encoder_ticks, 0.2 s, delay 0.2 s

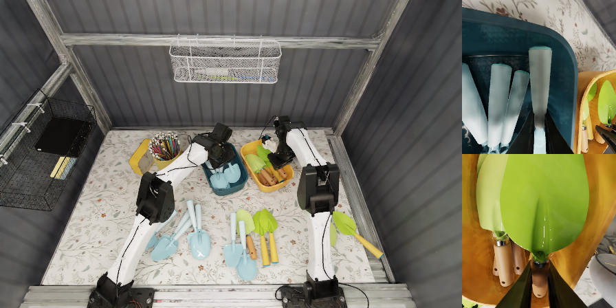R joints 7 136 124 -73 -1 -25, 479 -244 62, 8 4 -100, 53 -85 1, 23. L joints -32 149 139 -51 4 -54, 516 -32 56, 37 -31 -87, 27 -87 42, 17. Camera -106 -40 893, 62 -1 -79, -1 -100 0
2123,3595,3454,1221,2033,1761,23,1689,3739,3627,1468,2089,1435,17

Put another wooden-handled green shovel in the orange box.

2116,3612,3457,1234,2025,1752,0,1686,3754,3623,1473,2094,1431,0
